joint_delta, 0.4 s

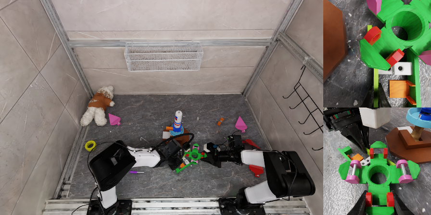R joints 2 87 23 -3 -56 -62, 236 -164 47, 21 83 -51, 97 -25 0, 34. L joints -54 103 49 -3 3 3, 231 -28 18, 27 -47 -84, -85 -52 2, 5. Camera -122 67 897, 64 -1 -77, -1 -100 0

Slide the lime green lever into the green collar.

R500500500500500500488 L498495502494502508495
